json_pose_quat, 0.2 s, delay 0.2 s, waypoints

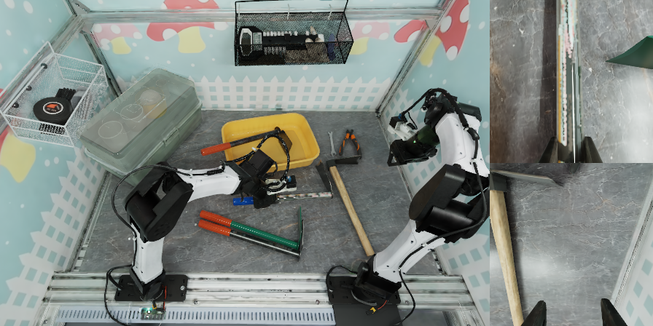R 345 -440 173, 16 3 -99, 19 -98 0, 41. L 275 -61 44, 9 -56 -82, -99 -11 -3, 20. Camera -123 35 829, 57 0 -82, 1 -100 0
{"right": {"position": [0.345, -0.440, 0.173], "rotation": [0.009, -0.992, -0.094, -0.082], "gripper": 0.041}, "left": {"position": [0.275, -0.061, 0.044], "rotation": [0.184, 0.709, -0.640, 0.231], "gripper": 0.020}}

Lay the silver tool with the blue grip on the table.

{"right": {"rotation": [0.003, -0.992, -0.093, -0.080], "gripper": 0.042}, "left": {"position": [0.280, -0.071, 0.059], "rotation": [0.193, 0.696, -0.640, 0.262], "gripper": 0.000}}
